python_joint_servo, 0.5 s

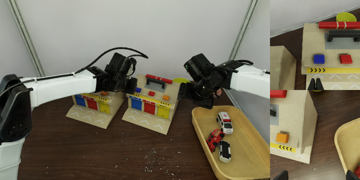R joints 34 91 79 -50 13 47, 347 -218 191, 51 5 -86, -24 -95 -20, 80. L joints -45 117 101 -23 -15 -12, 439 24 204, 72 -34 -61, -42 -91 1, 0. Camera -177 16 669, 78 -1 -63, -1 -100 0
right.servo_j([0.586, 1.591, 1.386, -0.877, 0.233, 0.827])
right.gripper.move(0.080)
left.servo_j([-0.785, 2.036, 1.758, -0.394, -0.266, -0.216])
left.gripper.move(0.000)

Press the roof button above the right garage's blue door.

right.servo_j([0.429, 1.578, 1.266, -1.045, 0.201, 0.966])
left.servo_j([-0.774, 2.259, 2.102, -0.588, -0.265, -0.219])
